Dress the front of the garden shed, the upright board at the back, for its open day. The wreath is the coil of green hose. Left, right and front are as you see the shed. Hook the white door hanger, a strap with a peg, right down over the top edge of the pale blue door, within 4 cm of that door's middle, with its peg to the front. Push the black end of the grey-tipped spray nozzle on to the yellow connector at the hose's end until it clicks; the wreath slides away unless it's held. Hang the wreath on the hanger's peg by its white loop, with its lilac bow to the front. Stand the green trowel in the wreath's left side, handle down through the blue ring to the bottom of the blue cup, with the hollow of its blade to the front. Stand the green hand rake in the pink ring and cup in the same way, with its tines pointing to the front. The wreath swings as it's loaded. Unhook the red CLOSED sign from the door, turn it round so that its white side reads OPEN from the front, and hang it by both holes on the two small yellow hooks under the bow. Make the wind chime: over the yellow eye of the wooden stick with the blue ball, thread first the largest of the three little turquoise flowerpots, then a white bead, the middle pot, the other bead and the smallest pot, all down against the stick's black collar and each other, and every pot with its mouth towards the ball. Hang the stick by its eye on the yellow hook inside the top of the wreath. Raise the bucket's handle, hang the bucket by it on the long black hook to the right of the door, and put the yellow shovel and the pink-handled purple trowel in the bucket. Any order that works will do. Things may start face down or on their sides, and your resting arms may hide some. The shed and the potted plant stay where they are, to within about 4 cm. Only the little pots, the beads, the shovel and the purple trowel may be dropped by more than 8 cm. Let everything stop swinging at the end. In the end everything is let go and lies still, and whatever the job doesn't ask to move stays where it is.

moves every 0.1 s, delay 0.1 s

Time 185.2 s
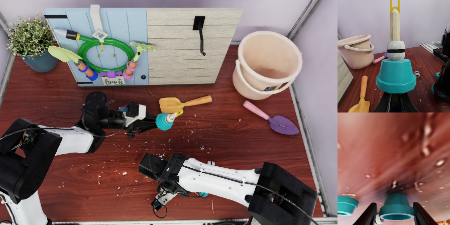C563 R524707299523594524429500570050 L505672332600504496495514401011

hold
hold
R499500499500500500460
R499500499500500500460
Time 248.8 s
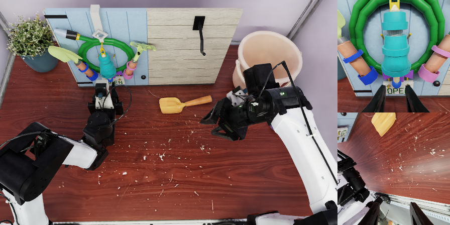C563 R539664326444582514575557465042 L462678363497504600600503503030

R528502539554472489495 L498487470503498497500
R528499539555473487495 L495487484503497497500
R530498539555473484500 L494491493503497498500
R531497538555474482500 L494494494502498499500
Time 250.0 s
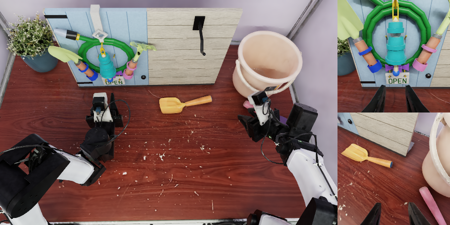C563 R575682346460554574581484556037 L461674356495500600600500505030

R534486516546483459500
R534483514544483457500
R533479513543484454500
R533478512542486453500
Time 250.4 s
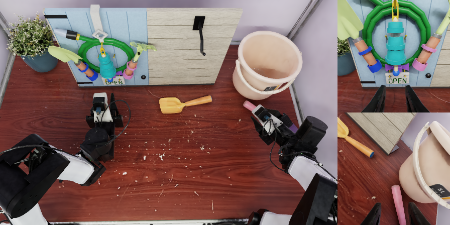C563 R588685348467540586562440551037 L461674356495500600600500505030

R533480512540487452500
R533481512538488451500
R531481514536489452500
R529480515533490454500
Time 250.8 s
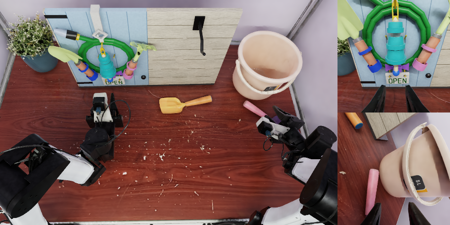C563 R600688350473526593529410534037 L461674356495500600600500505030

R528480518531491457500
R528481519529492460500
R517482513522494470500
R506482507516495479500
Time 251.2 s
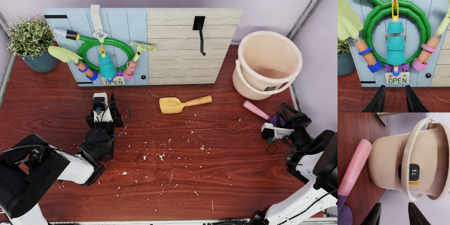C563 R610689355475514596497401514037 L461674356495500600600500505030

R498480503511496486500
R497484503508497491500
R498487503506498494500
R498489503505498495500
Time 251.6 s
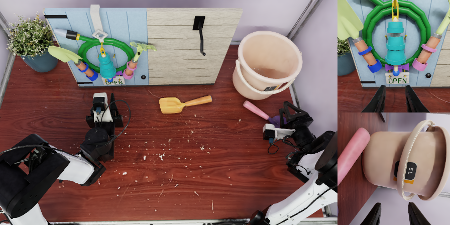C563 R610686356474510596489401507037 L461674356495500600600500505030

R498491503504498496500
R499494502502498497500
R499496501
hold
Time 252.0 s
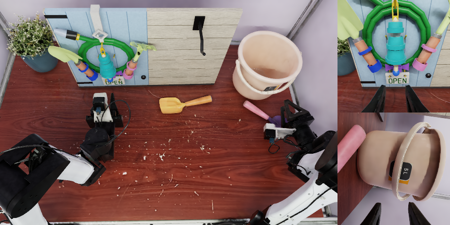C563 R610684356473508596485401504037 L461674356495500600600500505030

hold
hold
hold
R499499510500498501500
